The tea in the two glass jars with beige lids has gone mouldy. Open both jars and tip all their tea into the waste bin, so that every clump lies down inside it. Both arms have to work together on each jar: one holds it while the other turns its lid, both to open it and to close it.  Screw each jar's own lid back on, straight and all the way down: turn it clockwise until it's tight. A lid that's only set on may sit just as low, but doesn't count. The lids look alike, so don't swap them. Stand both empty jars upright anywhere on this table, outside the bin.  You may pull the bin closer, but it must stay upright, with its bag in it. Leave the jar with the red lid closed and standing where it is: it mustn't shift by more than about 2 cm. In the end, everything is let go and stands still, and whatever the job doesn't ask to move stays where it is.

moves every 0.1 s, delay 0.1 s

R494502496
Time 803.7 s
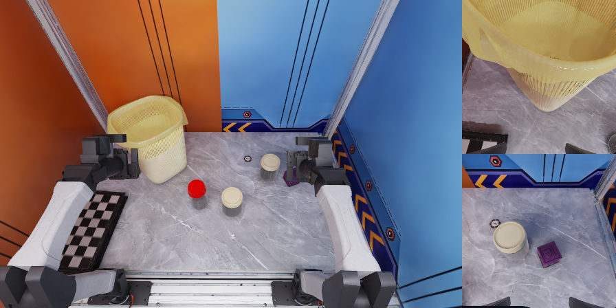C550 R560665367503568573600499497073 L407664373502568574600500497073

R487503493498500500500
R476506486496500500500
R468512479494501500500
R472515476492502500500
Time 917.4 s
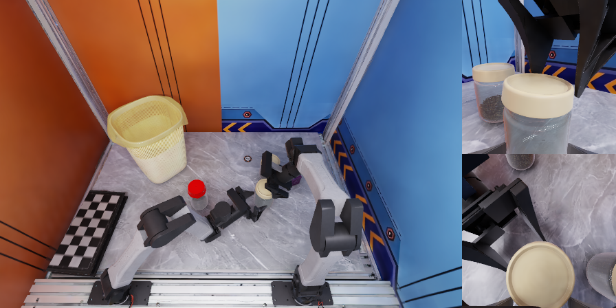C550 R541690366449585510515497599066 L530706366583496556556500417072

R501512498497494498490 L501505497
R501512497497495498490 L501505497
R501512497497495498490 L501505497
R501512497497496498490 L501505497
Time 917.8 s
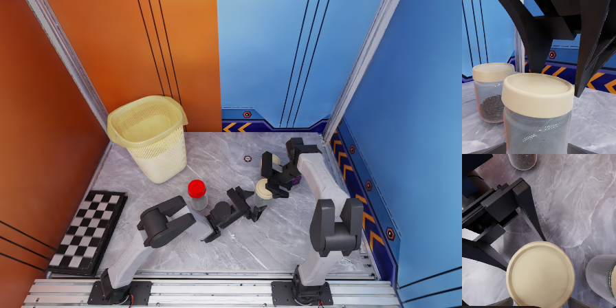C550 R541690366449585510514497599066 L530706366583496556556500417072

R501512497497496498490 L501505497
R501508497496496498490 L501505497
R501504497496496498490 L501505497
R501496497496496498490 L501505497
R501488497497496498490 L501505497
R501481496497497499490 L501505497
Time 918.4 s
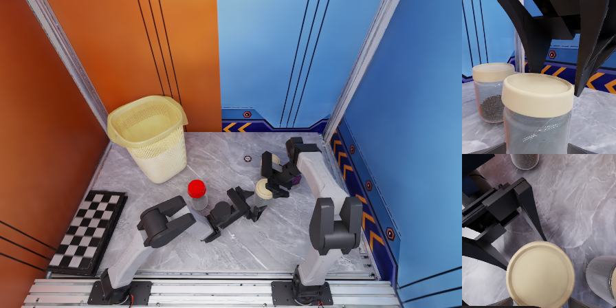C550 R541690366449586508511498599066 L530706366583496556556500417072

R501474495 L501505497
R501478495 L501505497
R501486494 L501505497
R501496492496500499490 L501505497
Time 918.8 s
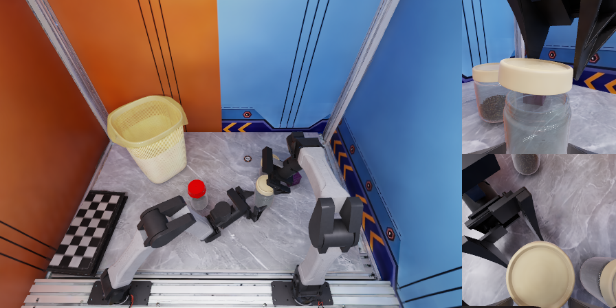C550 R541685367449586508510497599066 L530706366583496556556500417072

R501500493497500499490 L501505497
R501500495 L501505497
R501499495 L501505497
R501499495 L501505497
R501500495 L501505497
R501500495 L501505497
R501500495 L501505497
R501499495 L501505497
R502500495 L501505497
R502500496 L501505497
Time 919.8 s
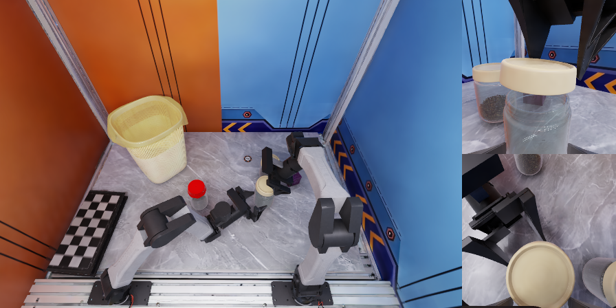C550 R541685365449586506510498600066 L530706366583496556556500417072

R502499498 L501505497
R502499499 L501505497
L501505497
R501499501 L501505497
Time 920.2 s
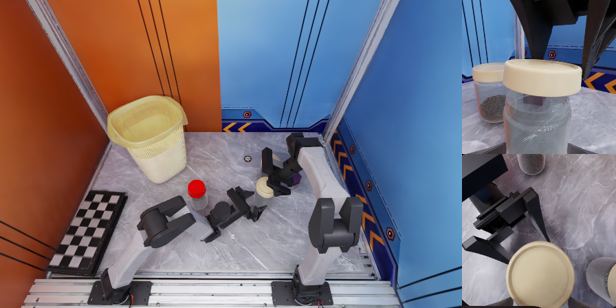C550 R541685364449586505510500600066 L530706366583496556556500417072

R501499502 L501505497
R501499502 L501505497
R501499502 L501505497
R501499502 L501505497
R501499502 L501505497
R501499502 L501505497
R501499502 L501505497
R501499502 L501505497
R500499502 L501505497
R500499502 L501505497
L501505497
L501505497
L501505497
L501505497
R501501501 L500505499
R501502502 L500505500499500501490
R501504504 L500505500
R501506504 L501505498
R501510505 L500505499
R501512505 L500505499
R500511504 L500505499
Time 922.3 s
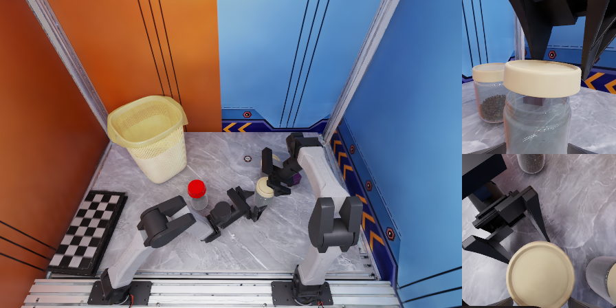C550 R541685365450586505510500600066 L530706366583495556556500417072

R500513502 L500505499
R500516500 L500505500
R501516500 L500505499
R501515500 L500505499
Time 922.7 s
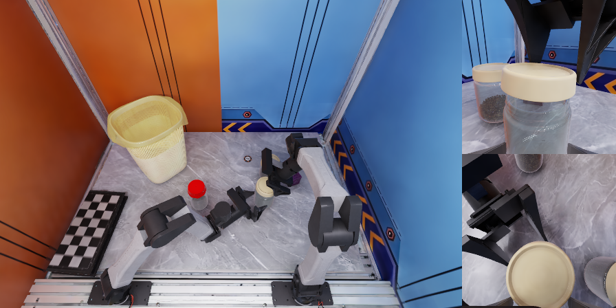C550 R541687366449586506510499600066 L530706366583495556556500417072

R500514501 L500505499
R500513500 L500505499
R501511500 L500505499
R501510499 L500505499
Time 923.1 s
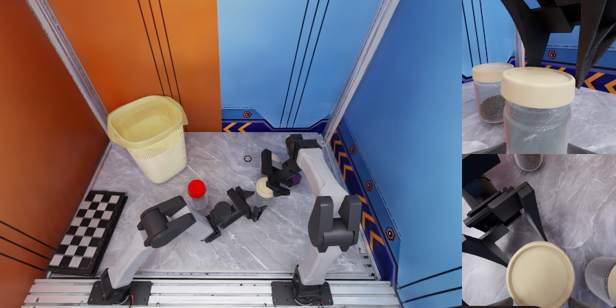C550 R541688366449586506510498600066 L530706366583495556556500417072

R501510499 L500505499
R500509499 L500505499
R500505500 L500505499
R500503499 L500505499
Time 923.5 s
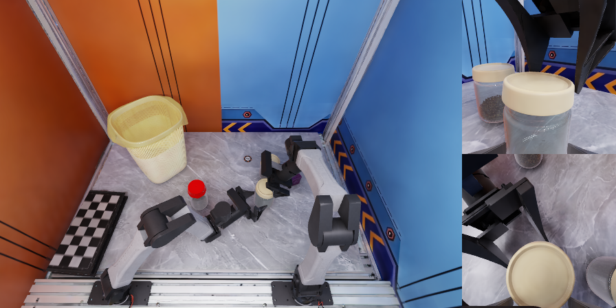C550 R541690366450586506510499600066 L530706366583495556556500417072

L499505499
L499505499
R500502499 L500505500
R500503499 L500505500
R500506499 L500505500
R500509499 L500505500
R500511499 L500505500
R500512499 L500505500
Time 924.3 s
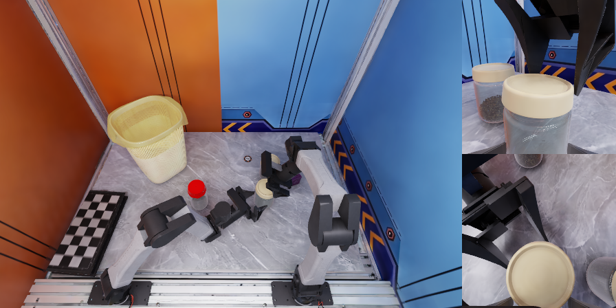C550 R541690366449586506509498600066 L530706366583495556556500417072

R500512499 L500505500
R500511499 L500505500
R500511499 L500505500
R500511499 L500505500
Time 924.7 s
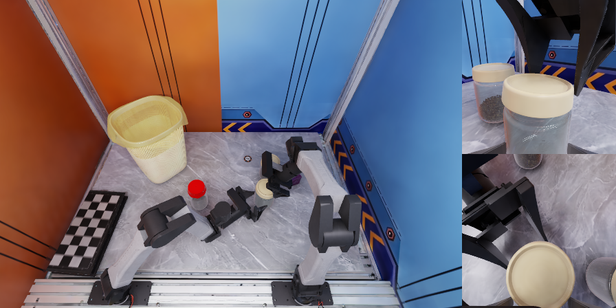C550 R541690366449585507509498600066 L530706366583495556556500417072

R500511499 L500505500
R500511499 L500505500
R500511499 L500505500
R500511499 L500504500
R500511500498496499490 L500505500
R500511501498491498490 L500505500
R500511502498486498490 L500505500
R500511504498483498490 L500505500
R500511504498481498490 L500505500
R500511504498481498490 L500505500
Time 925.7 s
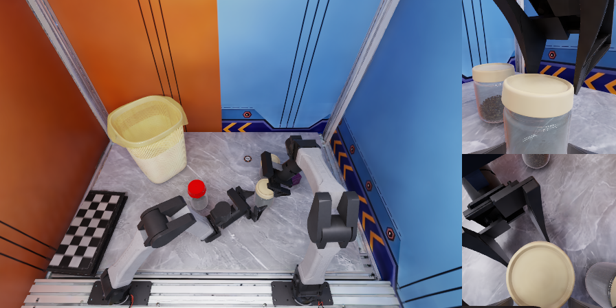C550 R542690367449586501498498600066 L530706366583495556556500417072

R500511503499485499490 L500505499
R501511501499490499490 L500505499
R501511501499494498490 L500505499
R500511500498495498490 L500505499
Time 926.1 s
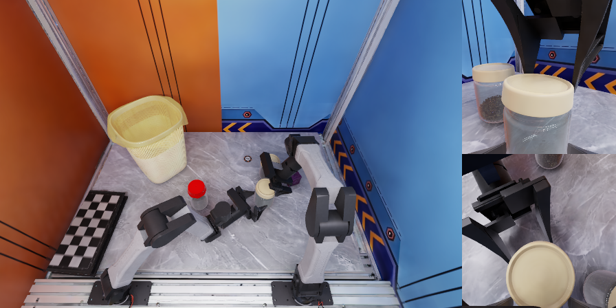C550 R542690368449586497489497599066 L530706366583495556556500417072

R500511500498495498490 L500505500
R501511500498496498490 L500505499
R501511500498496498490 L500505500
R501511500498496498490 L500505500
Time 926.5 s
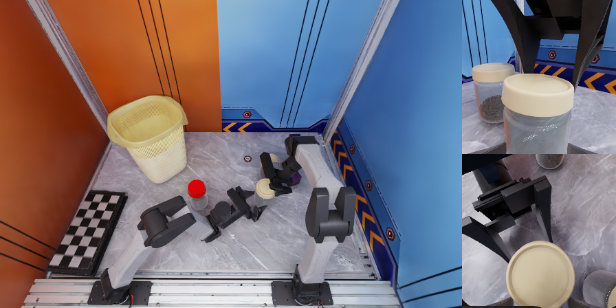C550 R542690368448586497489497599065 L530706366583495556556500417072

R501511499498502499490 L500505500
R501511497497508499490 L500505499
R501511495497513499490 L500505500
R500511494497518499490 L500505499
R500511493496521499490 L500505499
R499511493495523499490 L500505500
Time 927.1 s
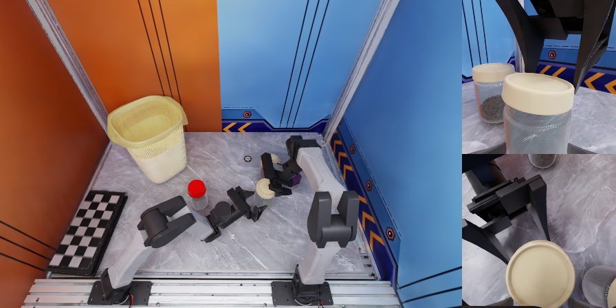C550 R542690367448585505500494600065 L530706366583495556556500417072

R499511493494523500490 L500505500
R498511493494524500490 L500505500
R498511493494524499490 L500505499
R498511493494525499490 L500505499
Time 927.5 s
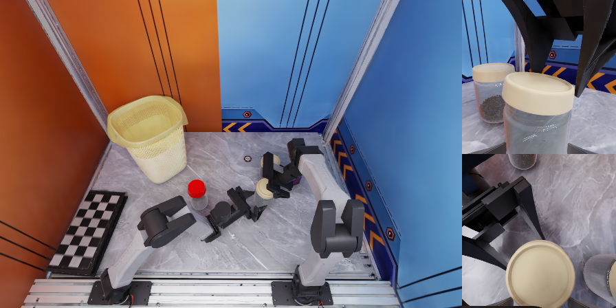C550 R542690365448584514518494598065 L530706366583495556556500417072

R497511493494525499490 L500505499
R496511493494525499490 L500505500
R497511494494519499490 L500505499
R497510496494514499490 L500505500
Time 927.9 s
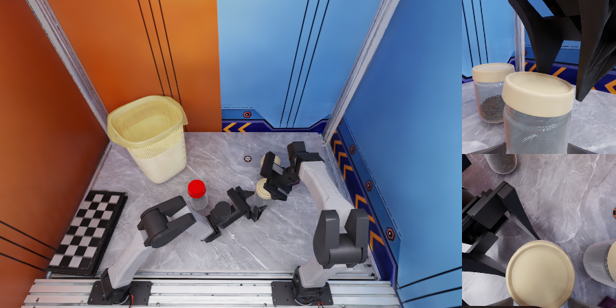C550 R541690364452585523536495593065 L530706366583495556556500417072

R498511497494509500490 L500505499
R498511497495507499490 L500505499
R498511497496506499490 L500505499
R498511497496506499490 L500505500
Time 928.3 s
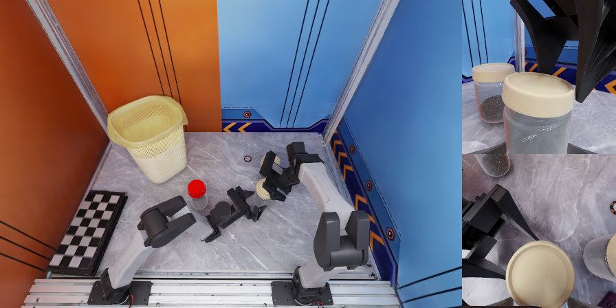C550 R541690364452584524539496592065 L530706366583495556556500417072

R498511498496505499490 L500505499
R498511498496505499490 L500505499
R498511498496504499490 L500505500
R499511499496499499490 L500505499
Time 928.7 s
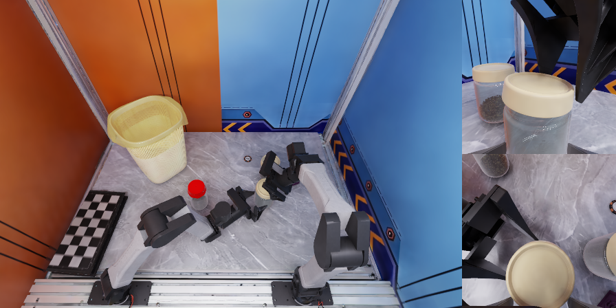C550 R541690364452584524540496592065 L530706366583495556556500417072

R500511500496494498490 L500505499
R500511502496489498490 L500505499
R501511502496485498490 L500505499
R501511502496483498490 L500505499
R500511502497481498490 L500505498
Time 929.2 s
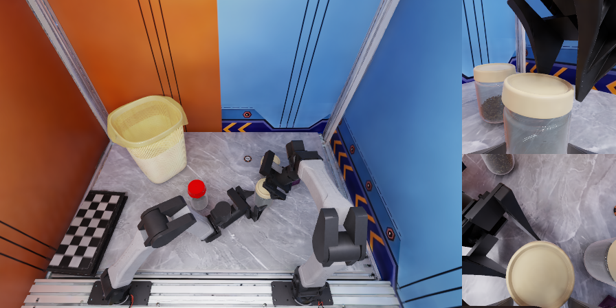C550 R541690365451585518531497595065 L530706366582495557557500418072

R500511502497480498490 L500505498
R499511502498479499490 L500505498
R499511501498484499490 L500505498
R499511500498489499490 L500505498
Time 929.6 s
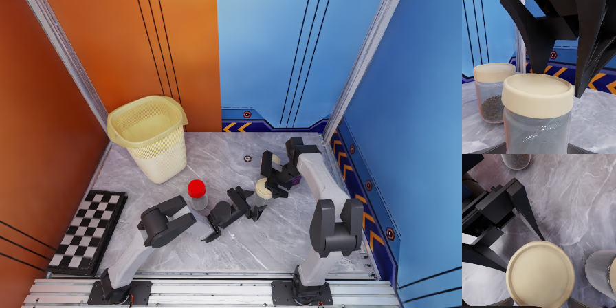C550 R541690366449586510516498599065 L530706366582495557557500418072

R499511499498493499490 L500505498
R500511499498494499490 L500505498
R500511499497495498490 L500505498
R500511498497496498490 L500505498
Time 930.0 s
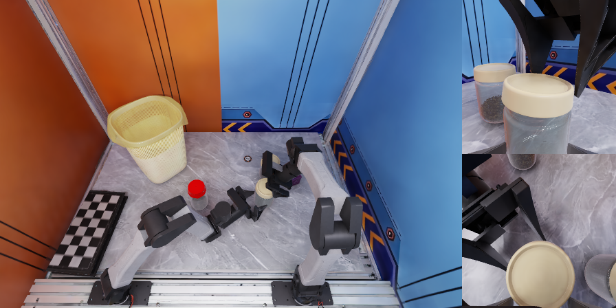C550 R542690366449585510514497599065 L530706366582495557557500418072

R500511498497496498490 L500505498
R500511498497496498490 L500504498
R500511498497496498490 L500505498
R500507498497496498490 L500505498
R500503498497496498490 L500505498
R500495498497497498490 L500505498
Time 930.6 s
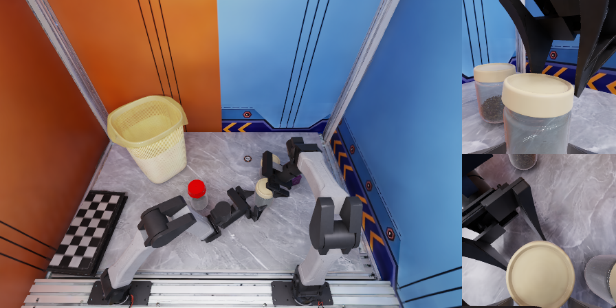C550 R542690366449585509512497599065 L530706366582495557557500418072

R500488498497497498490 L500505498
R500480497498498498490 L500505498
R500473497 L500505498
R500476497 L500505498
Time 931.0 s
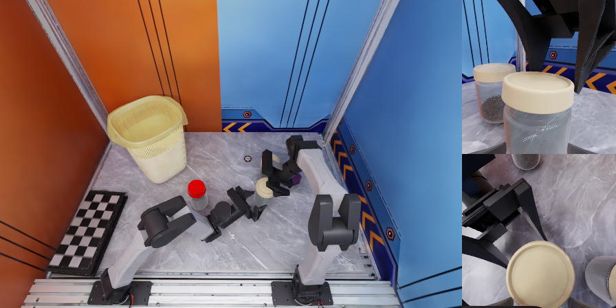C550 R542688367449586507511499599065 L530706366582495557557500418072

R500483495 L500505498
R500493493 L500505498
R500496493 L500505498
R499496495 L500505498
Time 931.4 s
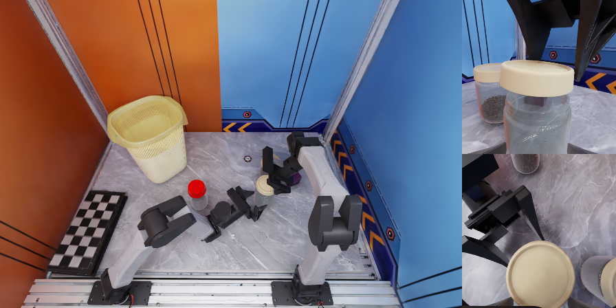C550 R542685367449586507511498599065 L530706366582495557557500418072

R499496495 L500505498
R500496495 L500505498
R500496495 L500505498
R499496495 L500505498
R499496495 L500505498
R499496496 L500505498
R500495498 L500505498
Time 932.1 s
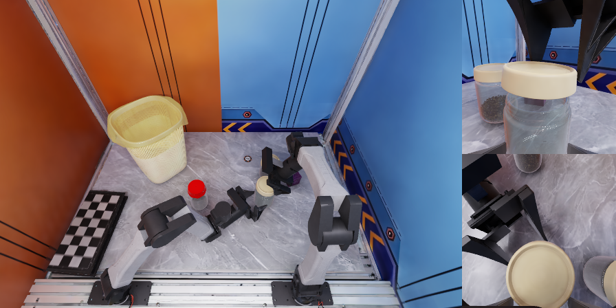C550 R541686366450586505510500600065 L530706366582495557557500418072

R501495500 L500505498
R500495502 L500505498
R500496502 L500505498
R500496502 L500504498
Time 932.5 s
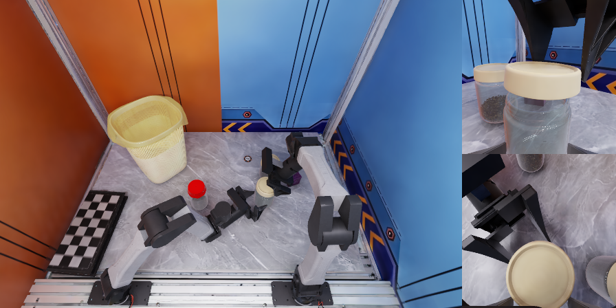C550 R542685365450586505510500600065 L530706366582495557557500418072

R500497502 L500505498
R500497501 L500505498
R500498501 L500505498
L500505498
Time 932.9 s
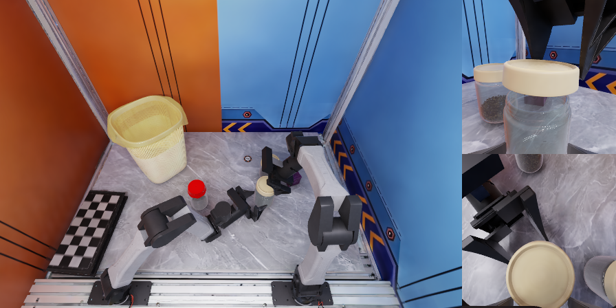C550 R542685366450586505510500600065 L530706366582495557557500418072

L500505498
R500500502 L500505499
R500500503 L500505500499500501490
R500502505 L500505500
R500504508 L500505500
R500508508 L499505499
R500511507 L499505499
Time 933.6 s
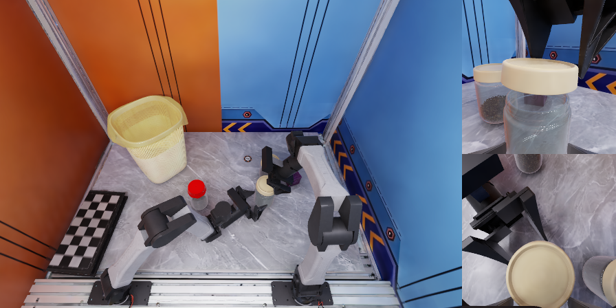C550 R542684366450586506510499600065 L530706366582495557557500418072

R500513507 L499505499
R500515507 L499505499
R500518506 L499505499
R500520506 L499505499
R500522504 L499505499
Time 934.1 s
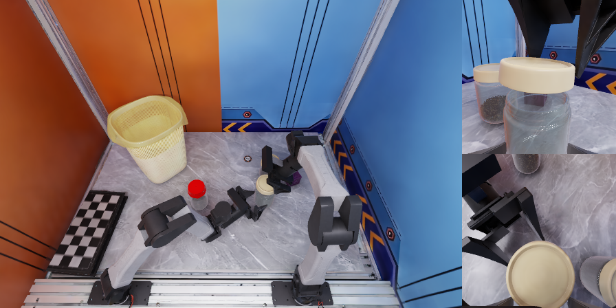C550 R542685367450586507510498600065 L530706366582495557557500418072

R500521504 L499505499
R500519504 L499505499
R500517504 L499505499
R500516504 L499505499
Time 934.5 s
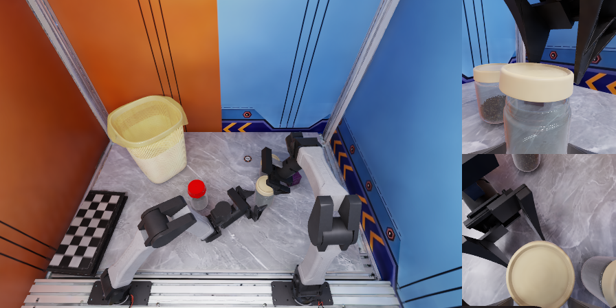C550 R542686367450586507510497599065 L530706366582495557557500418072

R500516503 L499505499
R500516502 L499505499
R500516502 L499505499
R500514502 L499505499
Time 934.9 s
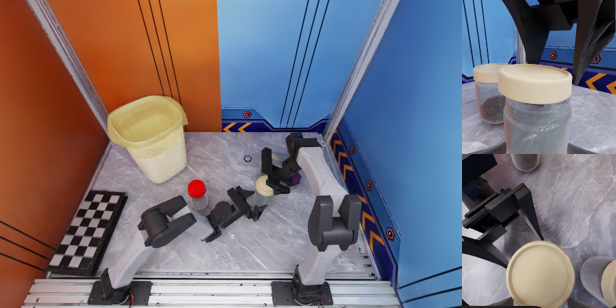C550 R542688367450586506510498600065 L530706366582495557557500418072

R500510503 L499505499
R500506503 L499505499
R499506503 L499505499
R499505504 L499505499
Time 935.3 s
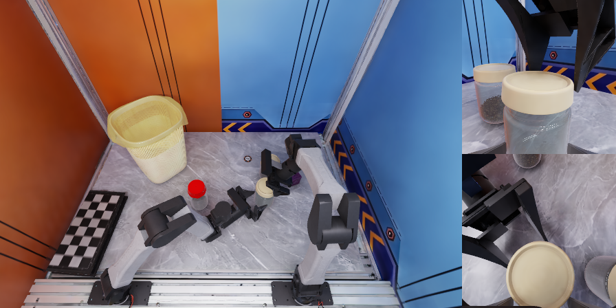C550 R542690367450587504510501600065 L530706366582495557557500418072

R499500504 L499505499
R499500504 L499505499
R499496504 L499505499
R499491504 L499505499
R500483504 L499505499
R499475504 L499505499
R499474504 L499505499
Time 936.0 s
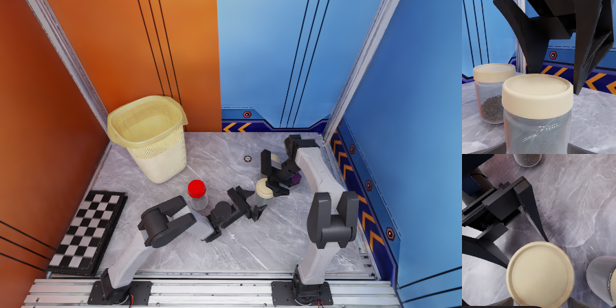C550 R542689367450587503510502600065 L530706366582495557557500418072

R499476503 L499505499
R500487496 L499505499
R500494492 L499505499
R500494492 L499505499
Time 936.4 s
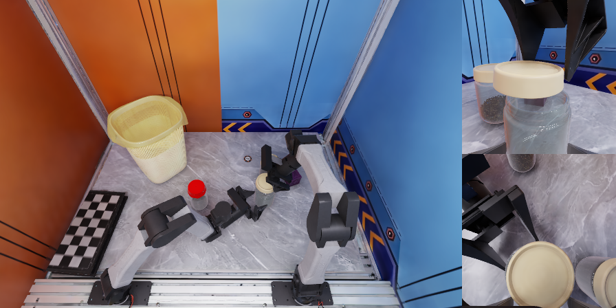C550 R542686370450586508510497599065 L530706366582495557557500418072

R500494492 L499505499
R500494492 L499505499
R500494492 L499505499
R500494492 L499505499
R500494492 L499505499
R500494493 L499505499
R499494496 L499505499
R499495498 L499505499
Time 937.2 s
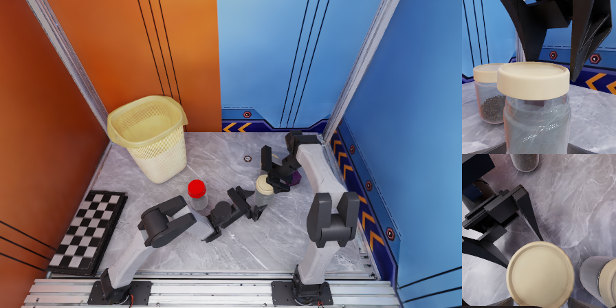C550 R542686368450587505510500600065 L530706366582495557557500418072

R499495500 L499505499
R500496501 L499505499
R499496501 L499505499
R499497501 L499505499
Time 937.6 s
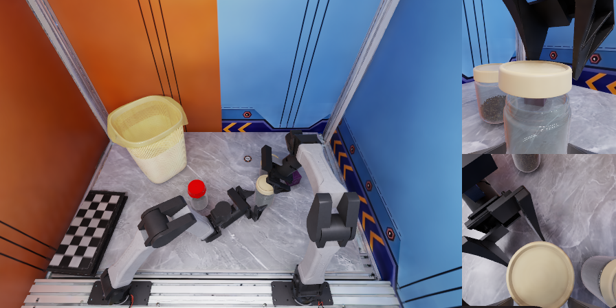C550 R542685368450587505510500600065 L530706366582495557557500418072

R499498500 L499505499
R500498500 L499505499
L499505499
L499505499
L499505499
L499505499
L499505499
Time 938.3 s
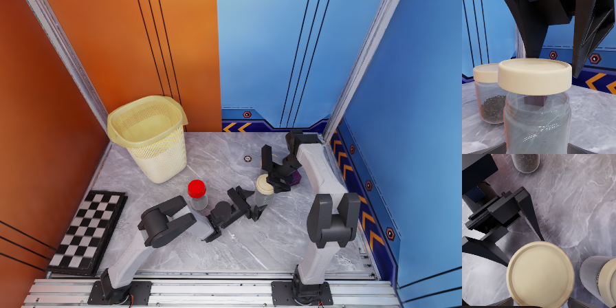C550 R542684368450587506510499600065 L530706366582495557557500418072

L499505499
L499505499
L499505499
R499502500 L499505500
R498503499 L500505500
R498505497 L500505500
R498507496 L500505500
R497509498 L499505500
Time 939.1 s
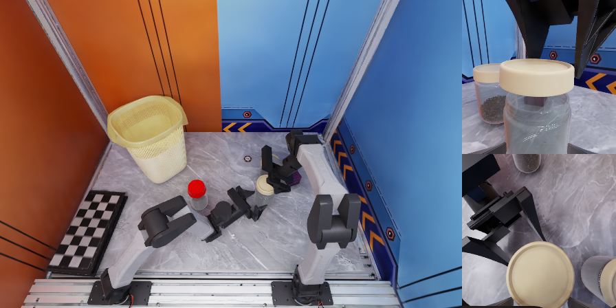C550 R542685366450587505510500600065 L531706366582495557557500418072

R497510501 L499505500
R497508503 L499505500
R498508504 L499505500
R498508504 L500505499
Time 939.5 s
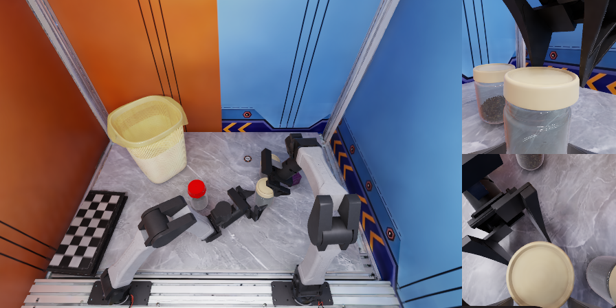C550 R542688366450587504510500600065 L531706366582495557557500418072

R498508503 L499505499
R498507503 L499505500
R498507502 L499505500
R498507501 L499505500
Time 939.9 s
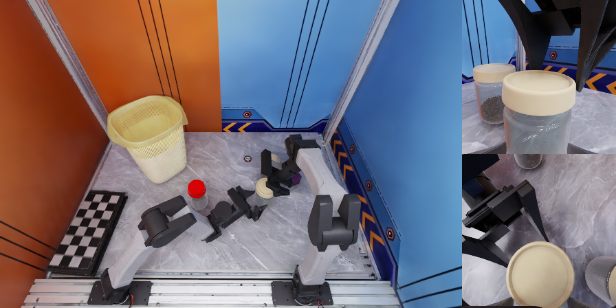C550 R541689367450586506510498600065 L531706366582495557557500418072

R498506500 L499505500
R498506500 L499505500
R498506500 L499505499
R498506500 L499505499
R498506500 L499505500
R498506500 L499505500
R498506500 L499505500
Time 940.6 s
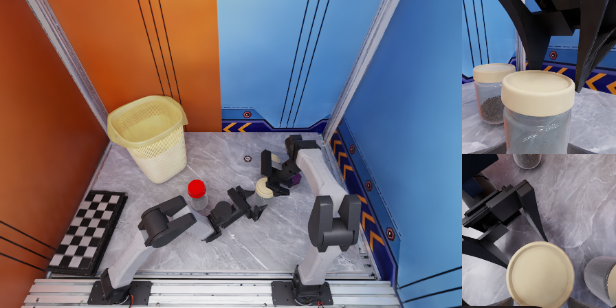C550 R541689367450586507510498600065 L531706366582495557557500418072

R498505500 L499505499
R498503499 L499505499
R498502499 L499505500
R498502499 L499505500
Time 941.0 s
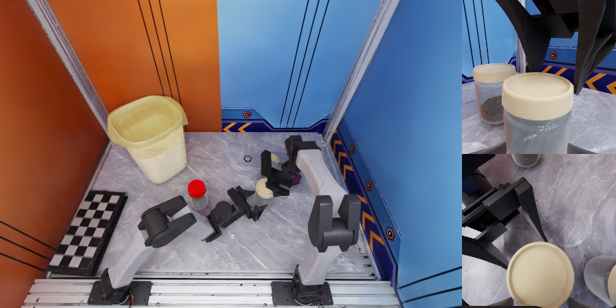C550 R542690367450587507510498599065 L531706366582495557557500418072

R498498499 L499505500
R498493499 L499505500
R498485499 L499505500
R498477498 L499505499
R498477498 L499505500
R501483498 L499505500
R505494496497501500490 L499505500
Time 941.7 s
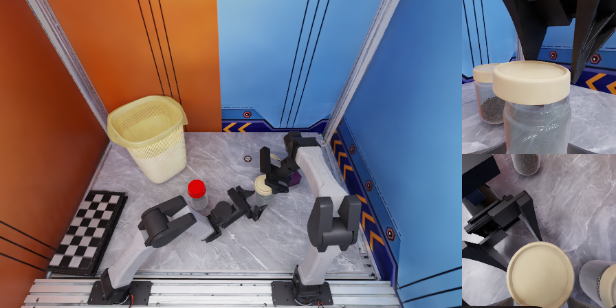C550 R540685368449586508509496600065 L531706366582495557557500418072

R505499496497501499490 L499505499
R505500497497501499490 L499505499
R506500497497501499490 L499505500
R506500497497501499490 L499505500
R506500497 L499505500
R506499497 L499505500
R506499497 L499505499
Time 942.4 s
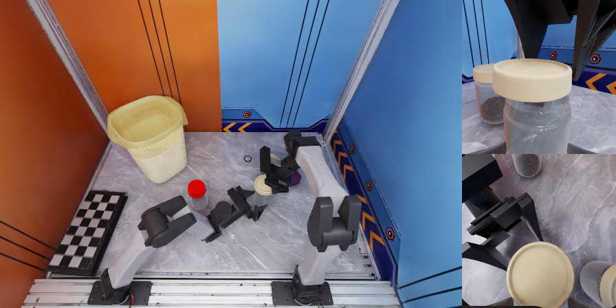C550 R540685367449586506509499600065 L531706366582495557557500418072

R505499498 L499505499
R504497500 L499505500
R503497502 L499505500
R503498503 L499505500
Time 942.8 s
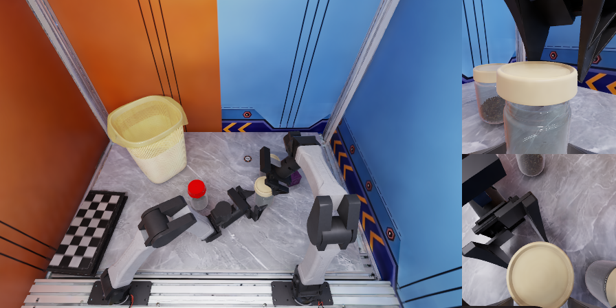C550 R540685366449586504509500600065 L531706366582495557557500418072

R503499502 L499505499
R503500502 L499505499
R502500501 L499505500
L499505500
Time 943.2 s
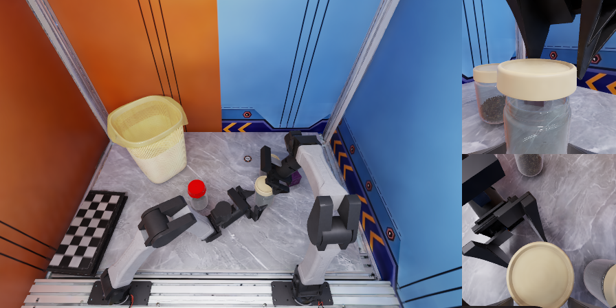C550 R540684366449586505510500600065 L531706366582495557557500418072

L499505500
L499505499
R502501502 L500505500
R502502502 L500505500
R503504504 L500505500
R504506504 L499505500
R504508504 L499505500
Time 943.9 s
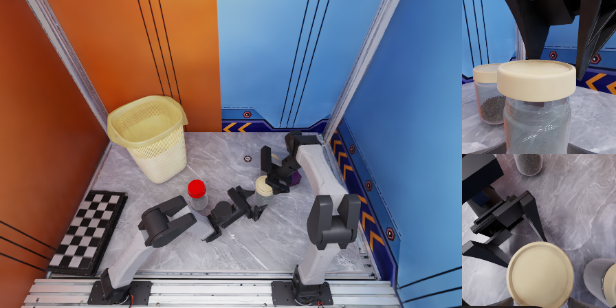C550 R541685366449586504510501599065 L531706366582495557557500418072

R503509504 L499505500
R502509504 L499505500
R501511504 L499505500
R501514504 L499505500
R501515503 L499505500
